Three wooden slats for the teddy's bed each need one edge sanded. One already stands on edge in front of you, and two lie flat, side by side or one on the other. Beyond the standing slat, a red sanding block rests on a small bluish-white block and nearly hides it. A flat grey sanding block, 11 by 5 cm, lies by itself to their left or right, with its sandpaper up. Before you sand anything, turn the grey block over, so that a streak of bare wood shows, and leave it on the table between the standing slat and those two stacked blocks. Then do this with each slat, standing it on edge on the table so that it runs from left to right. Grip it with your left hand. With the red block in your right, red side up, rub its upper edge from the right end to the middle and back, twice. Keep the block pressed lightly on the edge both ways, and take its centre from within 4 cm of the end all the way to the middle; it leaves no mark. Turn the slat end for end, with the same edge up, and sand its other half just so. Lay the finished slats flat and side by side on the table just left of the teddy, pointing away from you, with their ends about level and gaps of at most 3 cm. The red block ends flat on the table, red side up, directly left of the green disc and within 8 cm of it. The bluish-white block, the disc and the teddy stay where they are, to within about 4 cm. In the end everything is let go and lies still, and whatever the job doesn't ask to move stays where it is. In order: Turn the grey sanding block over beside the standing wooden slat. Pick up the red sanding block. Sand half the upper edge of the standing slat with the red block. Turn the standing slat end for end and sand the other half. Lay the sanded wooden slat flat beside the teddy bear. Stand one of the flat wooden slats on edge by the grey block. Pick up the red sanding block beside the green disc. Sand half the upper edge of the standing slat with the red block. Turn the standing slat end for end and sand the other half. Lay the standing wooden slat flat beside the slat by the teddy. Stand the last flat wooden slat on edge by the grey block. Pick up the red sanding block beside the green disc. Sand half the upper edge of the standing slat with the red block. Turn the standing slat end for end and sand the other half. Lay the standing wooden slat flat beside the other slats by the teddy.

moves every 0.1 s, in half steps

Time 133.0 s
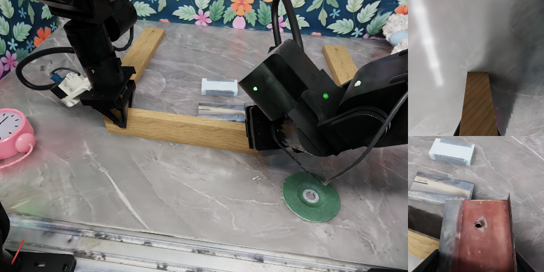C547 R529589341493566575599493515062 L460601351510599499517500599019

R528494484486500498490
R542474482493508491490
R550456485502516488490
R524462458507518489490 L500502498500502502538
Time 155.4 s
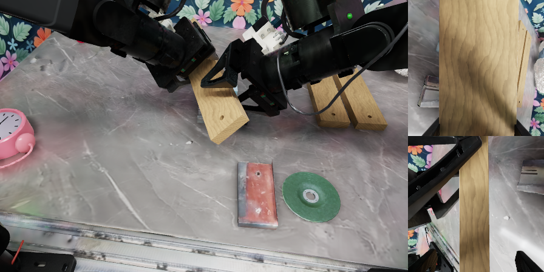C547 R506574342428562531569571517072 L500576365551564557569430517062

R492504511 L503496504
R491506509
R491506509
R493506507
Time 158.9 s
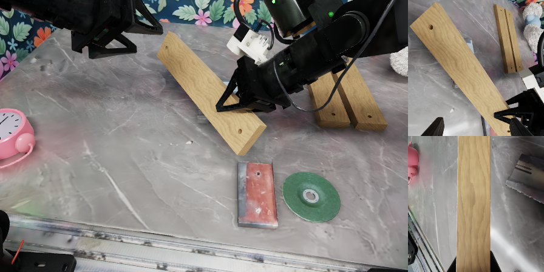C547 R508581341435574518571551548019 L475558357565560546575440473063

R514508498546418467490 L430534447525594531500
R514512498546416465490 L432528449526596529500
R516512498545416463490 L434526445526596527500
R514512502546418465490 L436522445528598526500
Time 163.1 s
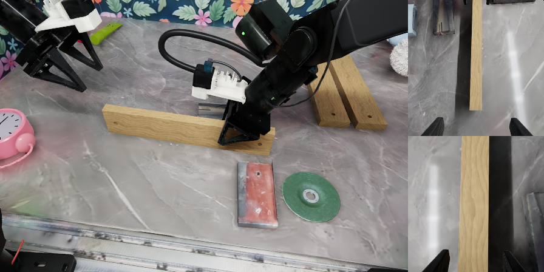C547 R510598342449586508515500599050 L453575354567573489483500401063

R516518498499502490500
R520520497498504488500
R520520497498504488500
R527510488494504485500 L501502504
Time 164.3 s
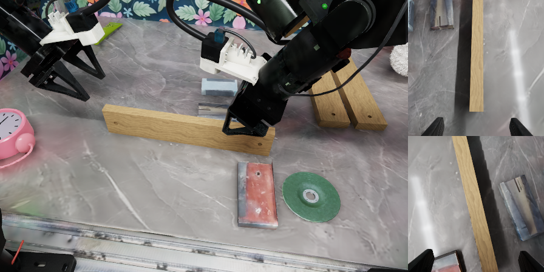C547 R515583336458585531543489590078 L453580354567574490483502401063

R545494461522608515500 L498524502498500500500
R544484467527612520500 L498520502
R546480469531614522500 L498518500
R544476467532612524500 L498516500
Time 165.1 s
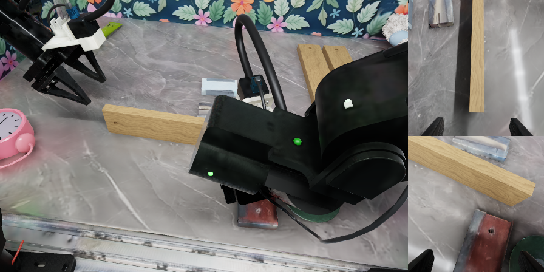C547 R518587315494575566597490521078 L453582354567574491483503401063

R518518469523572533500 L500512500
R525522480519550521500 L498510500
R529520488518534512500 L498504500
R524506501515520506500
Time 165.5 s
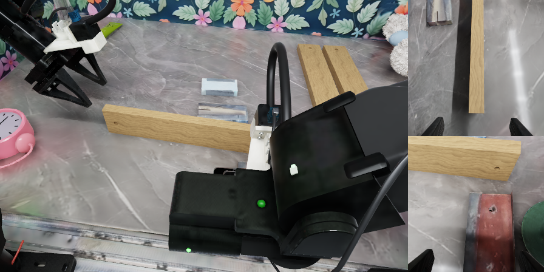C547 R519593309502572569600501497078 L453583354567573490483501401063

R521496507514512500500
R518490510514506498500
R516488512513504494500
R516488510513502492500
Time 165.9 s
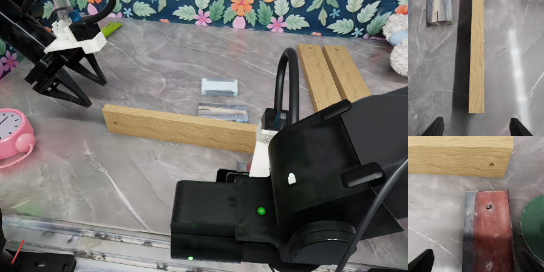C547 R520593309502571570600504493078 L453583354567573490483501401063

R516488510513500492500
R513490508511500492500
R509494507507500495500
R507496505
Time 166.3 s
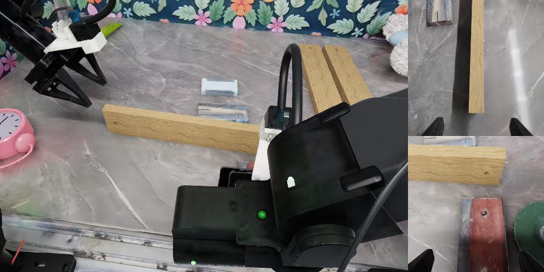C547 R521592311505568573600501493078 L453583354567573490483501401063

hold
hold
hold
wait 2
R488512504499502508500 L508514517510500501500
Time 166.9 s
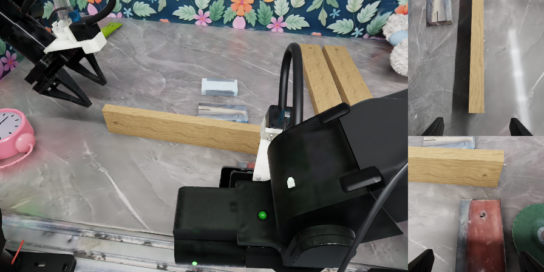C547 R522592311505567574600500493078 L453583354567573490483502401063

R477520509500504516500 L515526532520500501500
R478538517500506516500 L530548526516500502500
R484550527500508514500 L544560512510500501500
R496554529499506506500 L544562498502500498500
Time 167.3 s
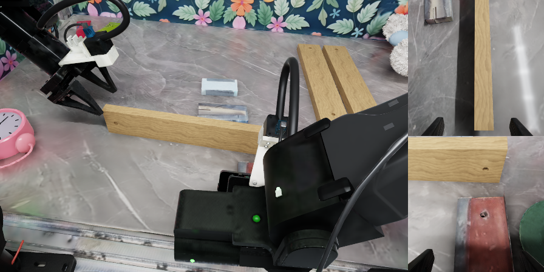C547 R522598313506567574599503489078 L457590355566575491481505402063

R502552528500504502500 L539562492498496498500
R501538520500500500500 L527548494495496497500
R498526516500498498500 L523536493495496497500
R493512511 L514518500
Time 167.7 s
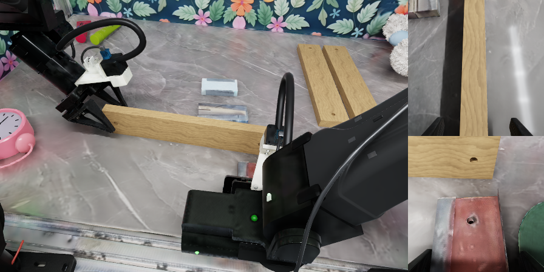C547 R524605316510567573599499488078 L461598352566575488482500402063

R489504508 L510508503
R490502503 L509502505
R490500503 L508502503
R492500503 L508500503
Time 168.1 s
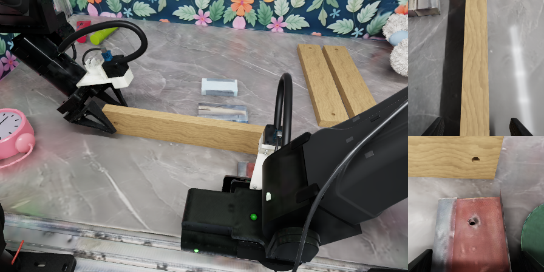C547 R524605316509567573599499488078 L461598352566575489483501402063

R493500505 L508500501
R492500503 L508500501
R494500503 L506500499
hold
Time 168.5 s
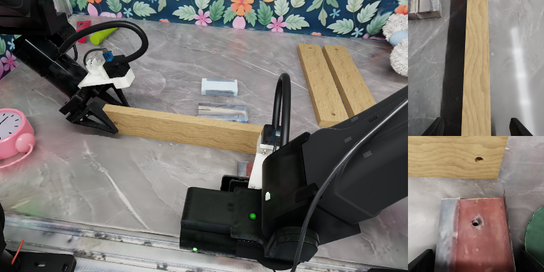C547 R523605316508567573599500489078 L462598353567574489483501401063

hold
hold
hold
R500498500500500502460 L500500500500500500460
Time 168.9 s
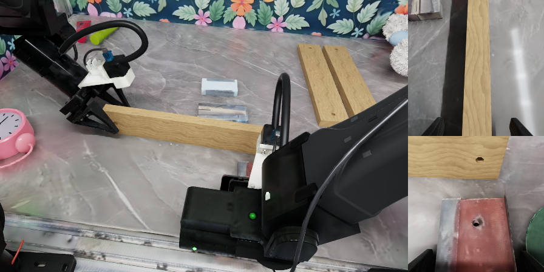C547 R523605316508567573599500489071 L462598353567573490483502401054

R498498500500500502460 L500500500500500500460
R500498500500500502460 L498500500500500500460
R500498500500500500460 L498500500500500500476
R500500500500500500460 L498500498500500502482
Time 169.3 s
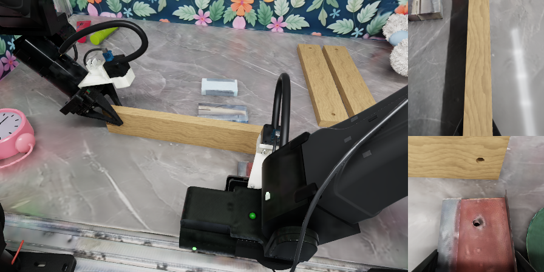C547 R523605316508567574599500489063 L462598353567573490483502401019

L500500498498500502482
L498500498498500500482
R512486498499500494490
R522472497498500488490
R519434503499500490490
R510398511499500496490
R505376534500504502490
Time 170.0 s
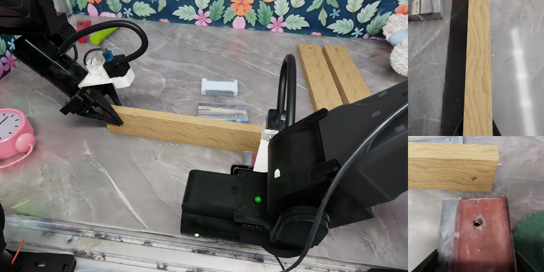C547 R524596318509567574599499488063 L462598353567573490483502401019

R515374550502508500490
R534408570501524492490
R544438579500536488490
R538470579503546490490
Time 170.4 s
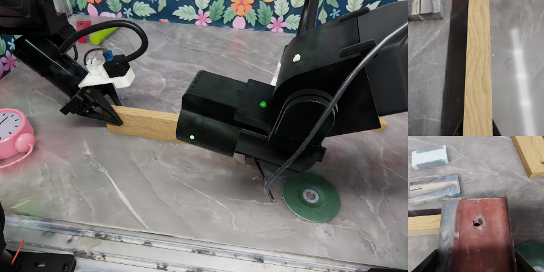C547 R527581331519566572596502473063 L462598353567573490483501401019

R531494574503554493490
R520504554504546497490
R513502536507536503490
R510494515505522503490
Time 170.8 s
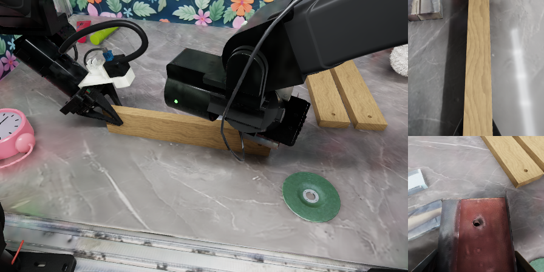C547 R529582341536565567588501452063 L462598353567573489483501401019

R507492505504512501490
R504492499502506500490
R504494499
R502496500
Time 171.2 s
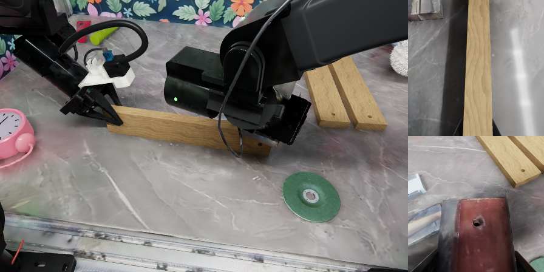C547 R530582341537565566586503449063 L462598353567573489483501401019

R502496500
R502496500
hold
hold
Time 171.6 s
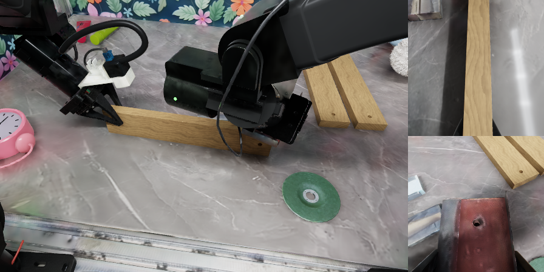C547 R530581341538565566586502449063 L462598353567573489483501401019

hold
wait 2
R498512500
R498526500
R498532500
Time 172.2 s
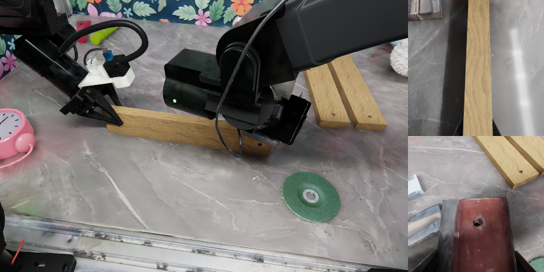C547 R530583341539564566586501449063 L462598352567573489483501401019

R500536500
R500532500
R500530500
R498526500
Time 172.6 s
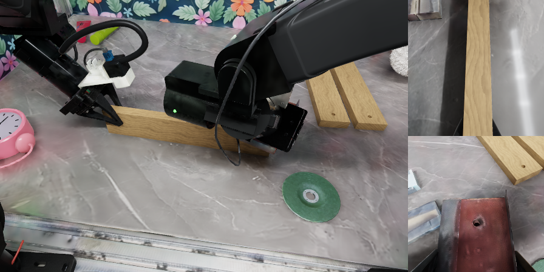C547 R530586341539565566586501449063 L462598352567573489483501401019

R500526500
R501528496496500503490
R503532490492500503490
R485526492496500513490
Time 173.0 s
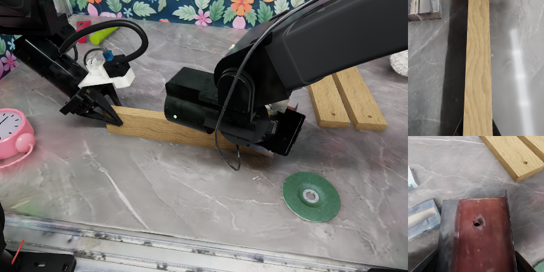C547 R530588341539565566586501449063 L462598352567573489483501401019

R469522496497500523490
R450518501500500526490
R436516501500500526490
R422512503497500521490
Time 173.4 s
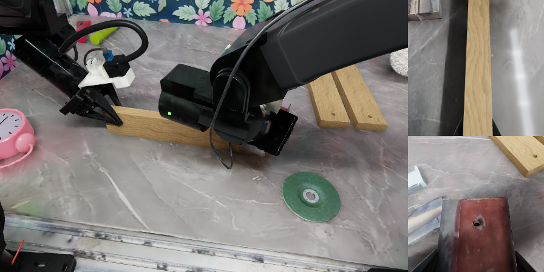C547 R525589342535566567585508448063 L462598352567573489483500401019

R411514503497500519490
R411516501494498515490
R419518497493500509490
R421518495493500507490
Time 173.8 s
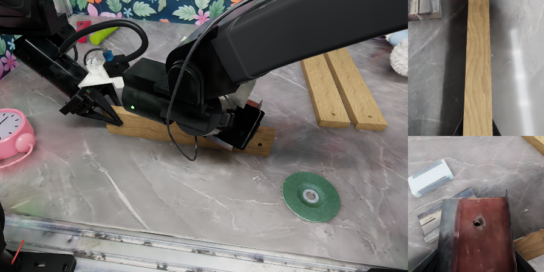C547 R512588345532566568585512448063 L462598352567573489483500401019

R419520495491500507490
R420520493491500507490
R421520495491500505490
R422520493490492503490
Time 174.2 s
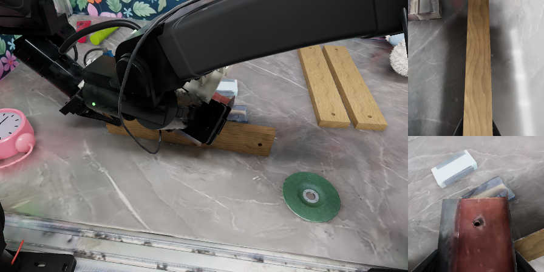C547 R499588348531566569585514449063 L462598352567573489483500401019

R424520493492484501490
R430520490492470499490
R426520492492458499490
R434518493494444499490
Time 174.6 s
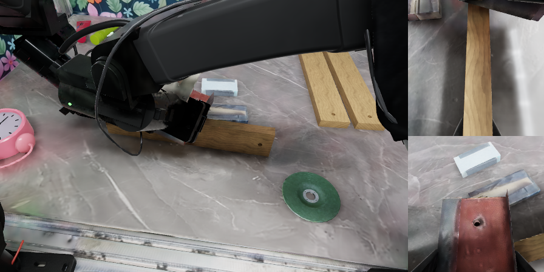C547 R492589348525565572591509460063 L462598352567573489483500401019

R440516492496434499490
R447514495495450509490
R449514497492468513490
R451512499492480515490
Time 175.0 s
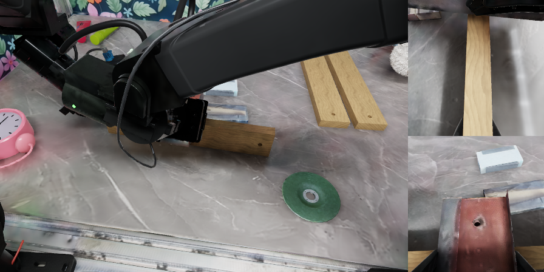C547 R489589347514564576598503480063 L462598352567573489483500401019

R459512496492488517490
R467514495492492517490
R473514496492494517490
R475514495492494517490
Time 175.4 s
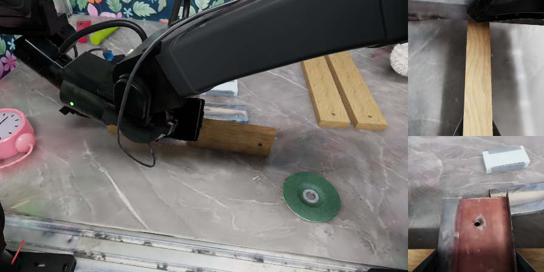C547 R488589347512564576598503482063 L462598352567573489483500401019

R473512494492496517490
R473512494492496517490
R473512494492496517490
R475512495492496517490
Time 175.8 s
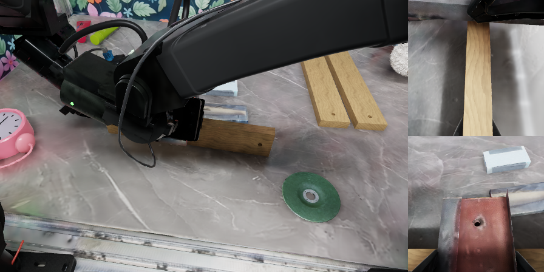C547 R488589347511564576598503483063 L462598352567573489483500401019

R475512495492496517490
R475512493492496517490
R475512493492496515490
R475512493492498515490
R495516495492476497490
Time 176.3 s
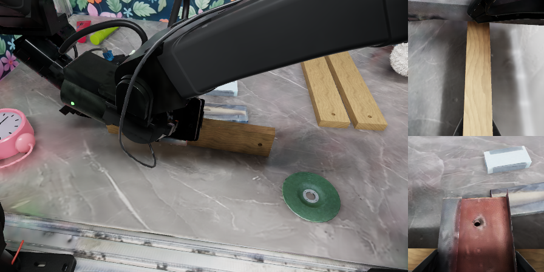C547 R488589347510564577599503484063 L462598352567573489483500401019

R516522496491454479490
R533522493490444469490
R550524497486442460490
R570522496489458463490
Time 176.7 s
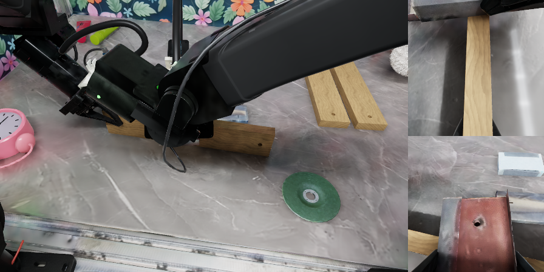C547 R491589346497564577600497507063 L462598352567573489483500401019

R589524489489474465490
R603524483490484471490
R610524478490490475490
R616526475491494477490
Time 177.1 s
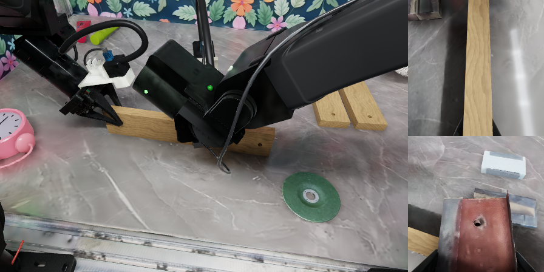C547 R503589345495565576599492514063 L462598352567573489483500401019

R616526475491496479490
R613526474491496481490
R613526474491496481490
R613526474491496481490
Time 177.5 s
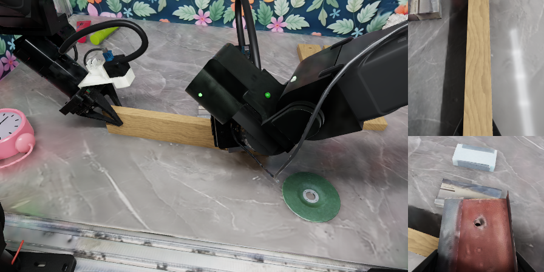C547 R518589342495565576599492514063 L462598352567573489483501401019

R609524474491496481490
R601524473492508483490
R595522474492518483490
R578520477494538485490
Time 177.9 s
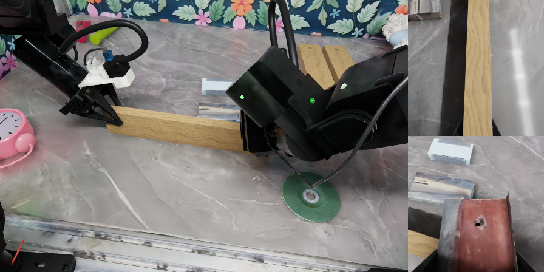C547 R528589341497565576599492511063 L462598352567573489483501401019

R574518479498556484490
R535514487498572502490
R499514492501584520490
R485512496502586528490
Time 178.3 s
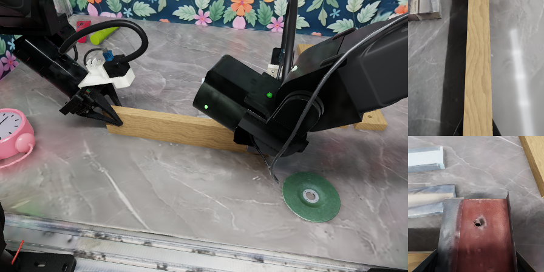C547 R528590342519566573597497477063 L462598352567573489483500401019

R483510494503582532490
R474508490502558528490
R456508488502534530490
R440510488499518522490
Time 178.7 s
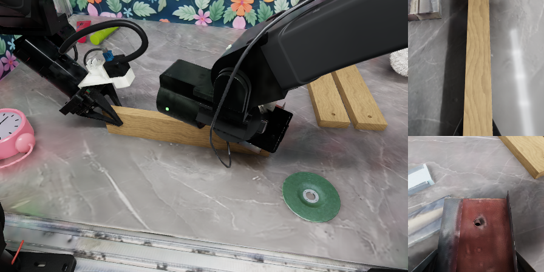C547 R524589343532565568587508451063 L462598352567573489483500401019

R426512492496508517490
R415514498495504511490
R415514498495504509490
R415514498497502507490
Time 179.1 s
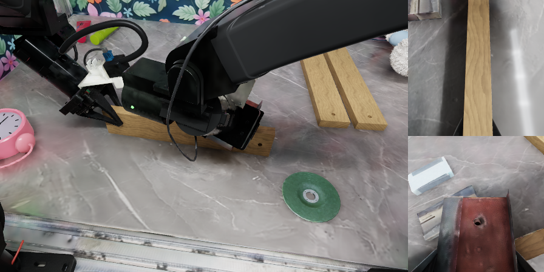C547 R512589345532567568585511449063 L462598352567573489483500401019

R413514498497502507490
R415514498497502505490
R415514500
R419514499496494501490
